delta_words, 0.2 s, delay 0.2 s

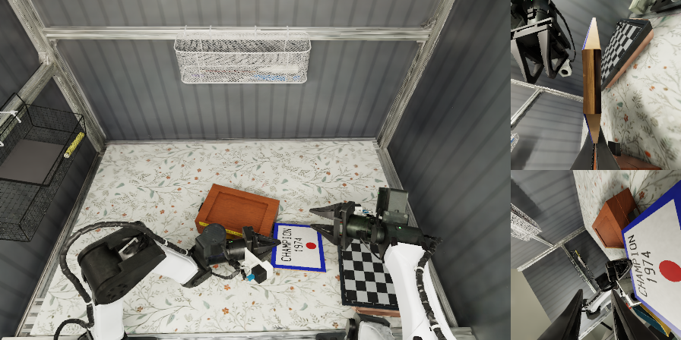R 149 655 379, -82 37 44, 4 80 -60, 40. L 54 759 361, 97 11 22, -1 91 -41, 4. Camera 882, 0 77 63, 100 0 0

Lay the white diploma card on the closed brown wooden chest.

R right 0 open 1 L left 53 up 35 near 4 tipnear 7 cw 4 tipright 5 close 4
